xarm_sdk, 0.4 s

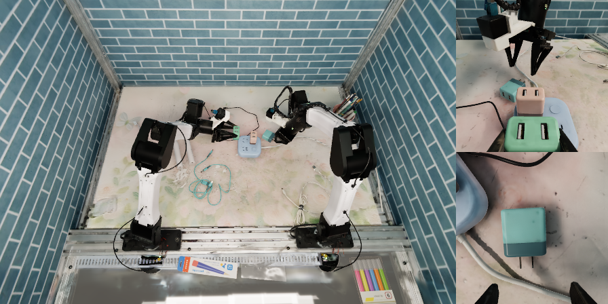R 414 -193 51, 20 26 -94, 80 -61 1, 61. L 405 5 99, -7 -98 -18, -100 7 2, 41. Camera -157 50 930, 49 -2 -87, -2 -100 1
right.set_servo_cartesian([413.8, -193.2, 51.0, 179.7, -19.3, 52.9])
right.set_gripper_position(559)
left.set_servo_cartesian([404.9, 5.1, 99.0, 174.9, -79.6, -89.0])
left.set_gripper_position(375)

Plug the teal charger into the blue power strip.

right.set_servo_cartesian([417.9, -181.6, 46.6, 179.6, -19.7, 53.4])
right.set_gripper_position(567)
left.set_servo_cartesian([405.2, -14.4, 97.0, 174.7, -79.5, -88.6])
left.set_gripper_position(0)
